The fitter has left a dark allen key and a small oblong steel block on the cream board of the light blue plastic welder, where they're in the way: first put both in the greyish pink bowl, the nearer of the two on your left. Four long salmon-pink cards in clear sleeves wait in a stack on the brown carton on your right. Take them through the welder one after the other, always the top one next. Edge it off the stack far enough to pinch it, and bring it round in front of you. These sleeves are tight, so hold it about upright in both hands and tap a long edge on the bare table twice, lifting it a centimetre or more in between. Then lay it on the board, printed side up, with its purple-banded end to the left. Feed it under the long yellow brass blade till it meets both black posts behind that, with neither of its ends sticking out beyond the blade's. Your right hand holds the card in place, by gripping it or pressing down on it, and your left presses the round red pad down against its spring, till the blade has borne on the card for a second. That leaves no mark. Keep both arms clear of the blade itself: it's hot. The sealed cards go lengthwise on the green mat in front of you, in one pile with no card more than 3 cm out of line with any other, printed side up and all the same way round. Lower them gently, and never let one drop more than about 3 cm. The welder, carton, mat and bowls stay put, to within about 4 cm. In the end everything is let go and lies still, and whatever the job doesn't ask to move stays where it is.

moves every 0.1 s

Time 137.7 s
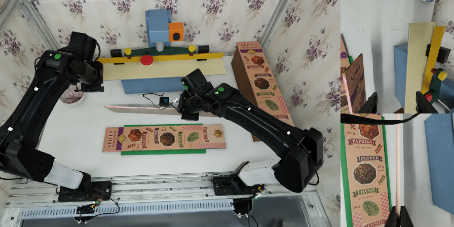C559 R508664352459584537508463593004 L434643373499586551496449586049

R465519541480484510498 L510531494482500499500
R473519542482488508497 L514541495476500499500
R479515536485490507497 L517545497474500499500
R485512529487491506497 L519545497473500499500
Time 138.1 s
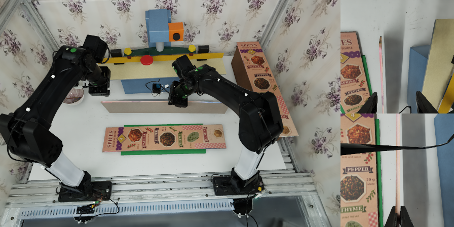C559 R498677370455588514505487599004 L437657374499596529497471596049

R489504519491492505497 L516535498480500499500
R492498514494493505497 L512525500485500499500
R495491504496494505497 L507511497492499499500
R497488499497494505497 L505502497496499499500
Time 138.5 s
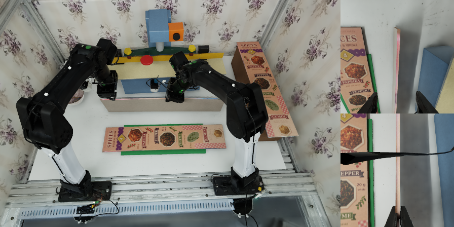C559 R496681376454588509504492600004 L441665375500599516497484599049

R499487496498494505497 L503499496497499500500
R499488496499494504497 L503498496
R500489497499494504497 L503498496
R500489497499495504497 L502500496
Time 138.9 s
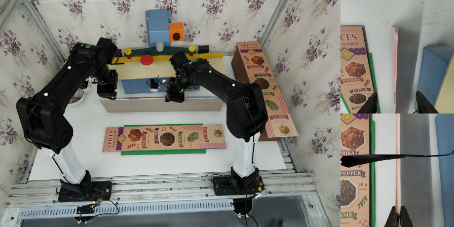C559 R496680376453588507502493600004 L441664375500599516496484599049

R500490498499496504497 L502502496
R499493497499497503497 L501502497
R499496497
R499497498
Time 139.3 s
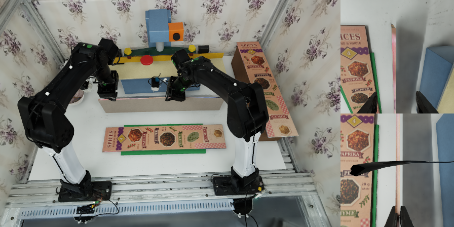C559 R496678375450587505499494600004 L441665374500599514496486599049

hold
hold
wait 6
L501504503501500499496
L501508505
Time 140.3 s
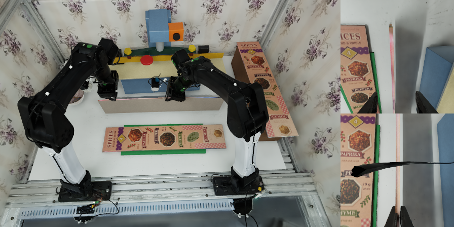C559 R496678375450587504499494600004 L442665374500599514496486599047

L502517505501500499492
L501527504499500499495
L500534501497500500493
L500535502497500500495
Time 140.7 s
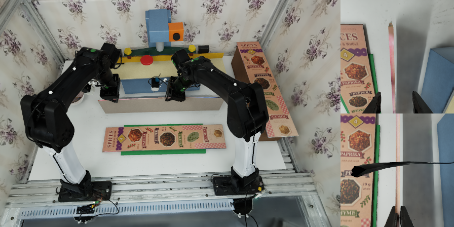C559 R496678375450587504499494600004 L442671375500599512496488599038

L499529500497500500492
L498524498497500500495
L497515499498500500466
L497509499499500500468
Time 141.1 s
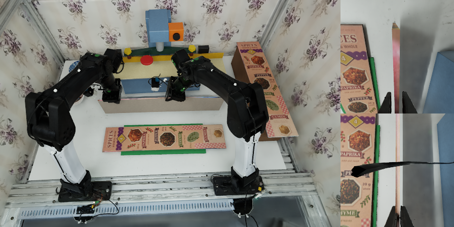C559 R496678375450587504498494600004 L442677374500600510496490599009

L497507500499500500488
L497507498
L497507498
L497507498
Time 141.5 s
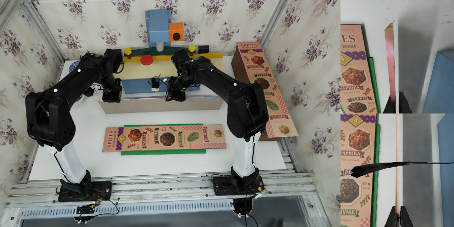C559 R496678375451587504498494600004 L442677375501599510496490599004

R498506503501501501498 L498513501500500500497
R496512505502501502497 L499519503501500500497
R495517504501501503497 L498522502
R494518503501500504497 L497521501
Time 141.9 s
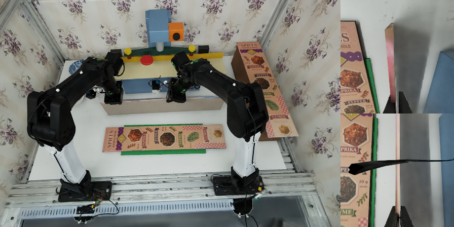C559 R497681375453588506498493600004 L443681375503599511496489599004

R494518503500500504497 L496520500499500503497
R494519502499500504497 L496521499499500503497
R496520498497500502497 L495522494496500503497
R499521493495500501497 L494524488493500503497
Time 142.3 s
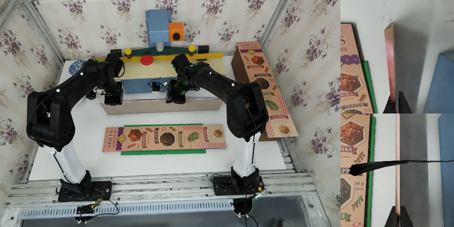C559 R496684376451587508498490599004 L443683376502599513496487599004

R501507489492501499497 L493509484491500504497
R503493486491501498497 L493495480489500504497
R502475488492501499497 L494479484491500503497
R500461493495501500497 L494464489494500503497
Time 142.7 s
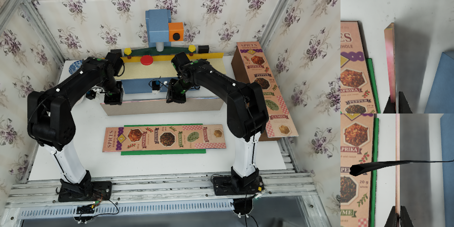C559 R497680375452588505498493600004 L443680374503599510496490599004

R496469500499501502497 L494472497499500503497
R495483503501501504497 L496487502501500503497
R495504501500501504497 L496507500
R494512501500501504497 L496516500500500502497
